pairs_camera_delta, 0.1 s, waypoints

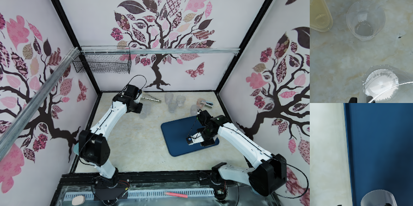R 285 240 782, -4 61 79, -23 -78 58, 37. L -118 37 848, 15 20 97, 95 25 -20, 8. Camera 878, 1 -65 -76

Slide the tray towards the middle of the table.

R: position x=+7 y=+11 z=-9 rotation rx=-2.6 ry=+1.1 rz=-1.8 grip=-1 | L: position x=+2 y=-12 z=-11 rotation rx=+2.5 ry=+0.9 rz=-0.9 grip=-8
